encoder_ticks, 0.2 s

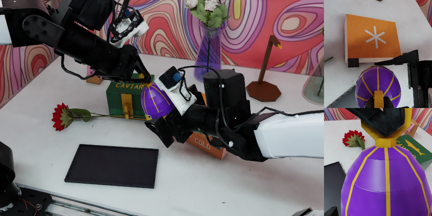R joints 47 69 27 19 -15 -16, 223 -8 157, 43 83 -36, 90 -40 15, 91. L joints -49 68 62 -36 2 -29, 228 36 238, 47 -58 -66, -44 -81 39, 8. Camera -243 -130 566, 74 20 -64, 26 -97 0
2584,2837,2361,2268,1876,1869,91,1489,2817,2756,1636,2070,1720,8

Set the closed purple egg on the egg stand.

2587,2837,2362,2275,1881,1869,92,1489,2817,2756,1636,2070,1720,0
